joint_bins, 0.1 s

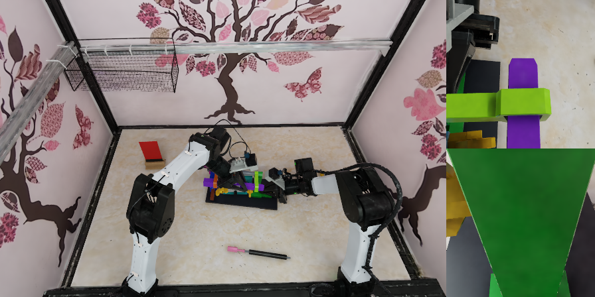R joints 9 117 55 4 -61 -51, 366 -101 36, 13 90 -41, 99 -16 -3, 2. L joints -30 119 104 -65 47 60, 317 -15 154, -25 -69 -68, -97 15 21, 15. Camera -126 64 894, 64 -1 -77, -3 -100 0

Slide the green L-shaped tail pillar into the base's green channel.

128 128 129 126 128 127 5 128 128 128 128 128 128 0
